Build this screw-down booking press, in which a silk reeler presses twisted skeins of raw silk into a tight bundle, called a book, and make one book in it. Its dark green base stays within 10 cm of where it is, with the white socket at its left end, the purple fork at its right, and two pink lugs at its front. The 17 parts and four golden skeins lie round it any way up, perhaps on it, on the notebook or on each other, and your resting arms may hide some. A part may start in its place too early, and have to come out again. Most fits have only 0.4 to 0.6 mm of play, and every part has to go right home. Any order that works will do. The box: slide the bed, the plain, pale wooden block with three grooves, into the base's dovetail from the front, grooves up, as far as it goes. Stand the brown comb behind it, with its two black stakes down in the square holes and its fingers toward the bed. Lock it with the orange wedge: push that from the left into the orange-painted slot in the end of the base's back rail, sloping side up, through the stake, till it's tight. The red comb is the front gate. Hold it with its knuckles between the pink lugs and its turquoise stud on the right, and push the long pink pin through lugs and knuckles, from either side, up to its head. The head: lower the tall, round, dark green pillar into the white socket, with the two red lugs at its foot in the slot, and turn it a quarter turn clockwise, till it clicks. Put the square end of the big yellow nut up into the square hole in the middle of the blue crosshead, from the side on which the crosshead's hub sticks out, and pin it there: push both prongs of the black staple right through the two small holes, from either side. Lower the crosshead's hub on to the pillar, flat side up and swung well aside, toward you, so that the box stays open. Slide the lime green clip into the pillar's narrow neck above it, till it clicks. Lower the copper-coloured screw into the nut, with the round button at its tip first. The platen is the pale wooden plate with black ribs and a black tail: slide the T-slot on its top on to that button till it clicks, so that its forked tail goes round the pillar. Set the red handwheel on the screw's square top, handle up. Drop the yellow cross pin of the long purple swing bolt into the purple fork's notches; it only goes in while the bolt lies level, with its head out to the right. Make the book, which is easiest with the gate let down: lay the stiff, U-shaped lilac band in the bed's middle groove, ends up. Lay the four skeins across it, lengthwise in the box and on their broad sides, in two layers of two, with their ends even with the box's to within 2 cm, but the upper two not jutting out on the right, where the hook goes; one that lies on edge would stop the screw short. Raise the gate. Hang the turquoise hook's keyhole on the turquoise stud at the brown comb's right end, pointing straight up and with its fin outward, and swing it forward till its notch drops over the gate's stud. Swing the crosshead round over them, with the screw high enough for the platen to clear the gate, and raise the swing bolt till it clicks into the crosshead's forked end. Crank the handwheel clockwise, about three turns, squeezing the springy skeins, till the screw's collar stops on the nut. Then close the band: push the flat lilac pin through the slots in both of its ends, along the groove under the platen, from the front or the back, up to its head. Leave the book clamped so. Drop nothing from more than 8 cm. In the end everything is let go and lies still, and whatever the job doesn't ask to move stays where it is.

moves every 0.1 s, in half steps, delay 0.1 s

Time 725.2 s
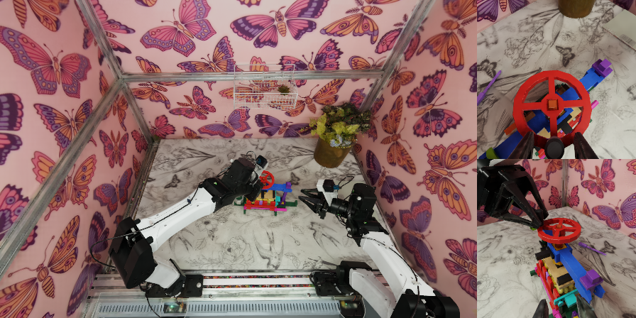C551 R555670343412515546546498589023 L517669358552566554571501430039

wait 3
L502498500500500498495
L502498500500498498495
L500498500500498498490
L500500500500498500490
L498500500500498500490
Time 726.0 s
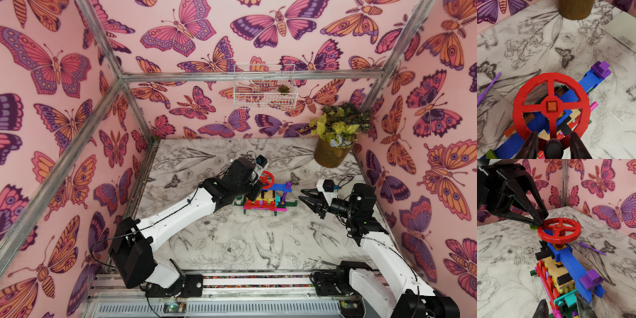C551 R555670343412515546546498589023 L517668358553565554571501430029

L498500500500498500490
L498500500500500500490
L498500500500500500490
L500500498500500500492
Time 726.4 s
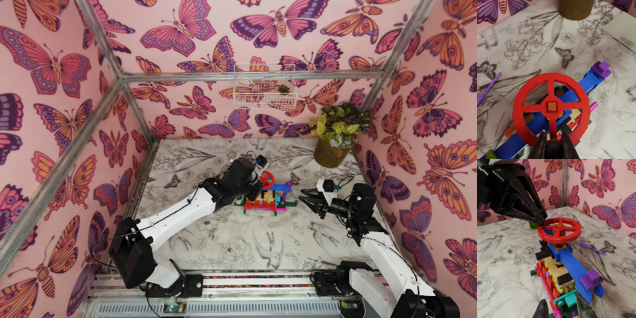C551 R555670343412515546546498589023 L517668358553565554571501430015

L500500498500500500493
L500500500500500500495
L498500500500500500495
L498500500500500500505
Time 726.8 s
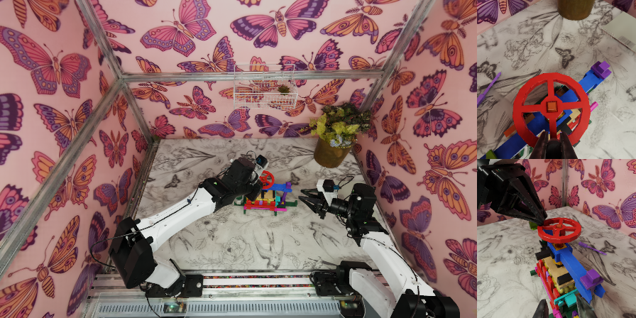C551 R555670343412515546546498589023 L517668358553565554571501430013

hold
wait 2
L495500503
L490498508
L485498517
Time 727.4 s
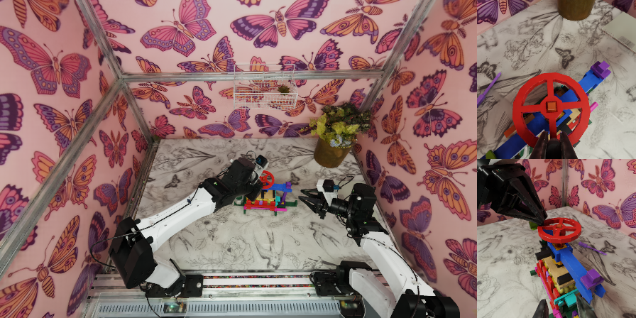C551 R555670343412515546546498589023 L517668358553565554571501430013

L481498526
L480498536
L484498547
L498498555
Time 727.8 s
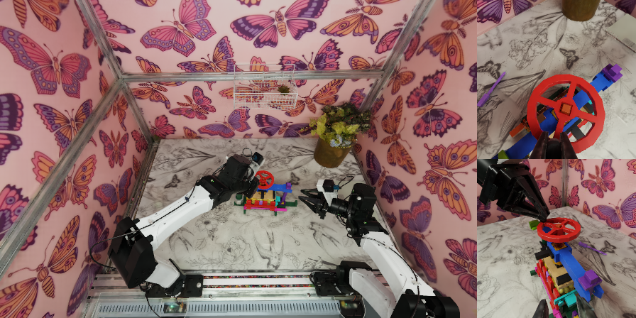C551 R555670343412515546546498589023 L515668362553565554572499430013

L507498562
L523498555
L533498550
L544496538
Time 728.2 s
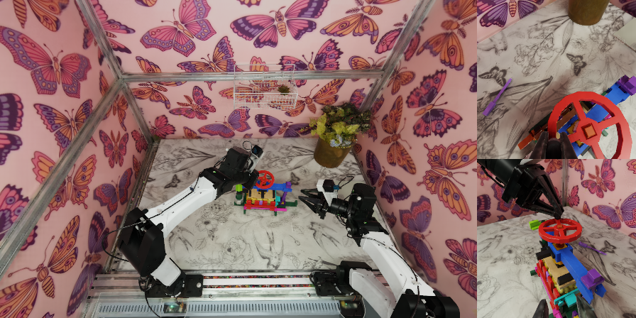C551 R555670343412515546546498589023 L516669370553565555572500431013

L552496530
L556498514
L560498501
L555498487
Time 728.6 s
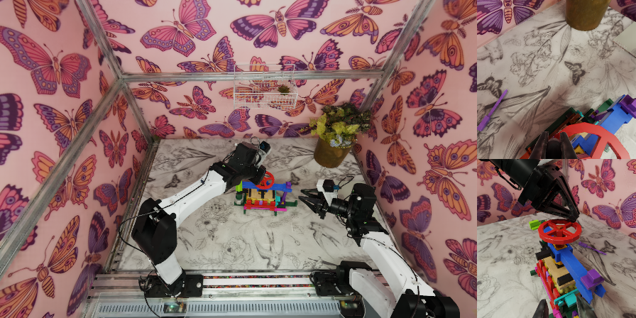C551 R555670343412515546546498589023 L523669374553565554571500429013

L553498479
L543500468
L537500460
L523502452
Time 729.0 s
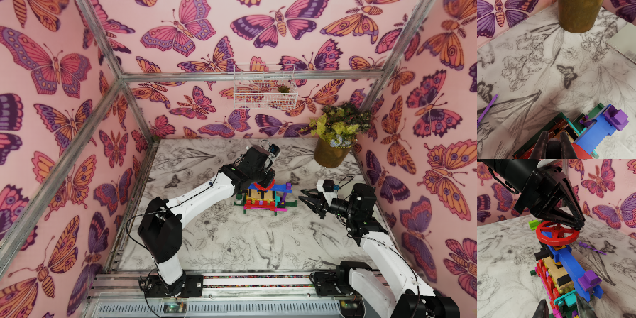C551 R555670343412515546546498589023 L530669370553565554570502429013

L510504447
L486500449498494500500
L477500446496494499500
L464500454
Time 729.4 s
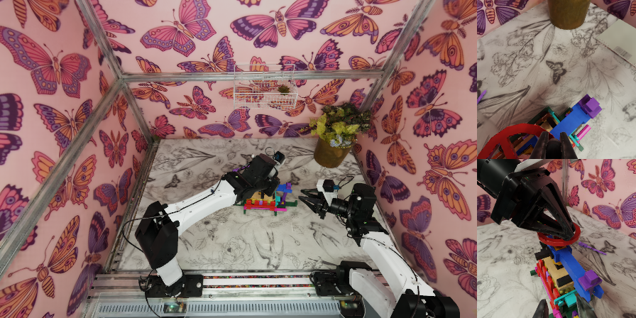C551 R555670343412515546546498589023 L532670362554565554570501429013

L456500462
L447500474
L442500483
L442500500
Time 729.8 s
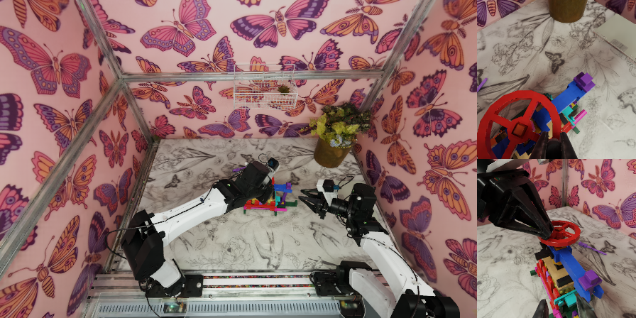C551 R555670343412515546546498589023 L526670356553565554571501430013

L444500510
L451500522
L456500528
L468498537501506502500
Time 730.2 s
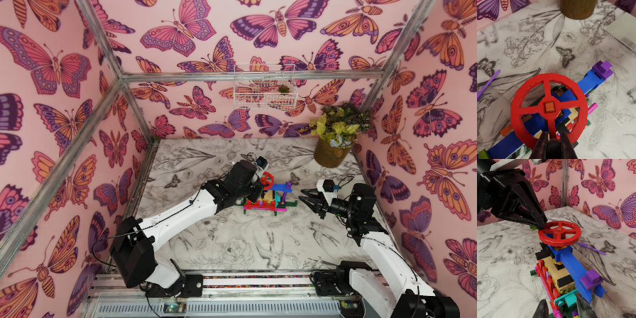C551 R555670343412515546546498589023 L517670359552565555573499432013

L476498544501506502500
L494498548501506502500
L504498557503504503500
L518498558
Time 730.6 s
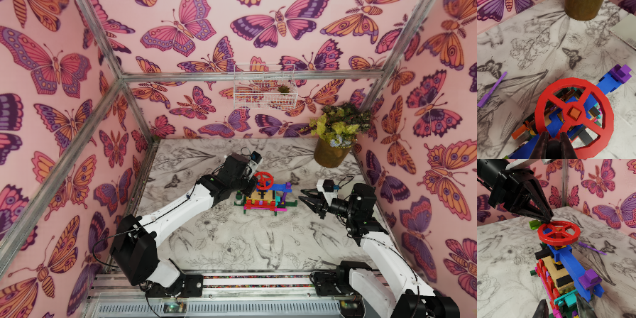C551 R555670343412515546546498589023 L514670365553565554572498431013

L527496554
L540496545
L550496538
L556496523
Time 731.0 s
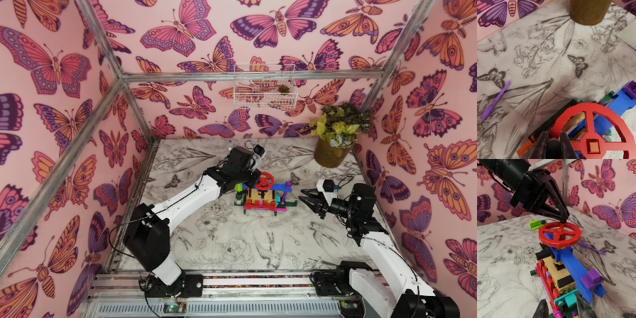C551 R555670343412515546546498589023 L518671373552565555572500431013

L561496512
L559496495
L555498485
L548498473
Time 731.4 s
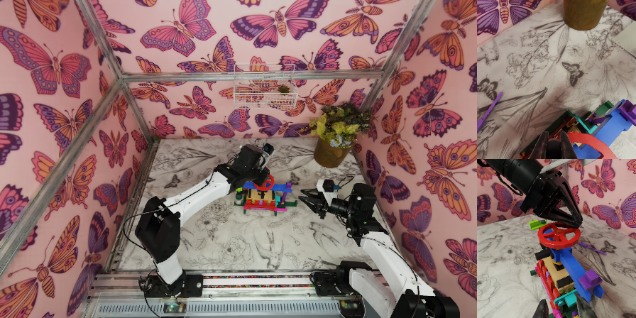C551 R555670343412515546546498589023 L526671374553565554571501430013

L542500463
L530500473
L518500470
L505502474
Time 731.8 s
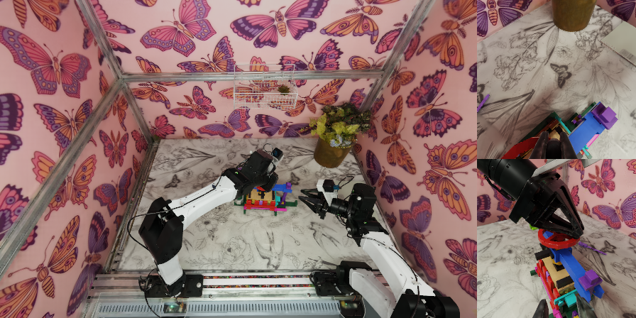C551 R555670343412515546546498589023 L533671368554565554570501429013

L499500471
L501498473
L496498476
L494498482
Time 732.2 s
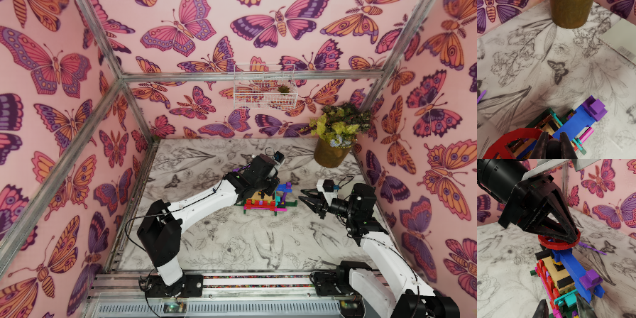C551 R555670343412515546546498589023 L533672365553565554571502429013

L491498477
L489498477
L489498477
L489498479
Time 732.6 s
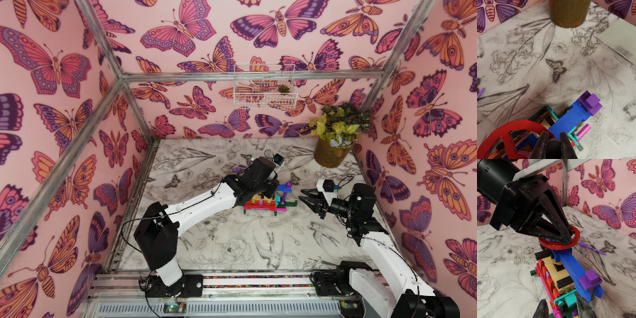C551 R555670343412515546546498589023 L532672362553565554571501429013

L491498485
L492498490
L496496493
L496498493
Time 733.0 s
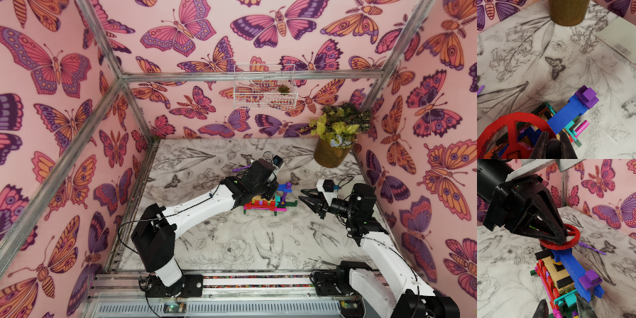C551 R555670343412515546546498589023 L532672360553565554571501429013

L496498493
L496498493
L495496495
L497496497
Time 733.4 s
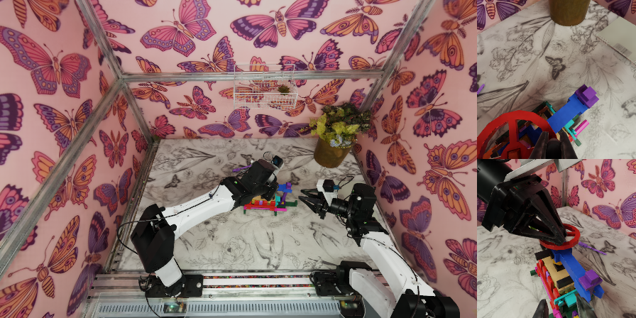C551 R555670343412515546546498589023 L531672360553565555571501430013

L499498498
hold
hold
hold
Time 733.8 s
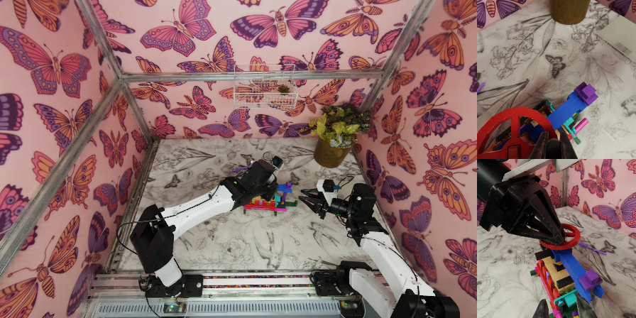C551 R555670343412515546546498589023 L531672360552565555572501430013

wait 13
L486498488
L473500477
L455502474
L448502478
L446504494
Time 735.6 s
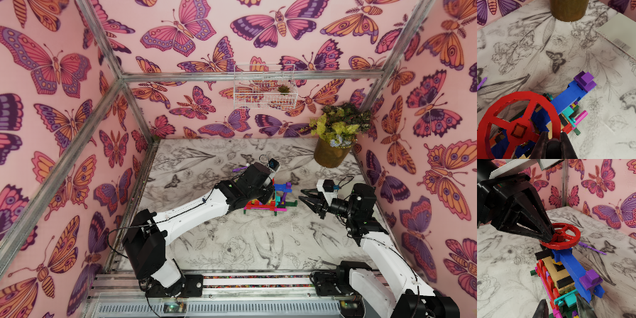C551 R555670343412515546546498589023 L527671356553565555572501430013

L445506506
L449508520
L456508528
L468510537498506501500
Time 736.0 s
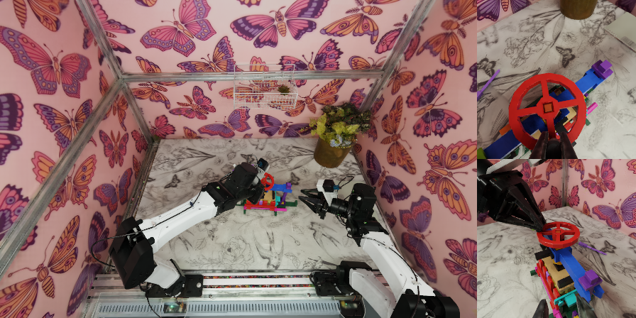C551 R555670343412515546546498589023 L518671357551565556574501432013

L475510543500508502500
L490510549500508502500
L500510558500506502500
L515510562
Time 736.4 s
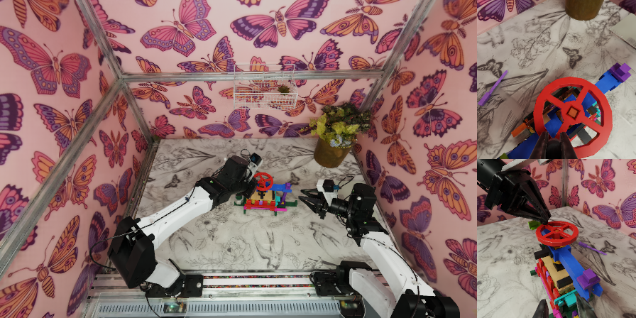C551 R555670343412515546546498589023 L513671363553565555573499431013

L524510560
L537508551
L545508542
L554508530
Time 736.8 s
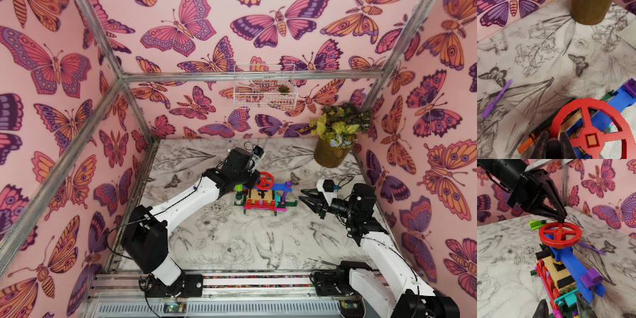C551 R555670343412515546546498589023 L517671372552565555573500432013

L559508521
L561510503
L560510493
L553510480
